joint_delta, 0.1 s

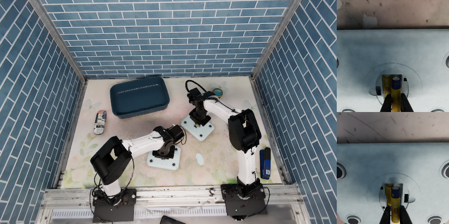R joints 26 121 93 -61 0 73, 366 -134 40, 1 1 -100, -74 -67 -1, 9. L joints -52 103 64 -51 0 -41, 189 65 30, 0 1 -100, -20 -98 -1, 9. Camera -112 43 980, 51 -1 -86, -4 -100 -1

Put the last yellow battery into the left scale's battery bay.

R499503489507493500493 L500501498503502499493
